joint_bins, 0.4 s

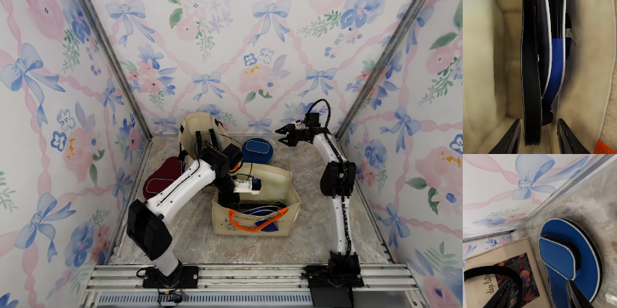R joints 1 152 143 -38 -47 50, 629 -178 128, 45 74 -51, -26 -44 -86, 56. L joints -38 95 92 -80 21 50, 214 61 209, -15 -35 -92, -99 3 15, 40. Camera -112 80 900, 63 0 -78, 0 -100 0

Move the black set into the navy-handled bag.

128 127 125 129 128 128 152 127 124 92 162 127 127 105
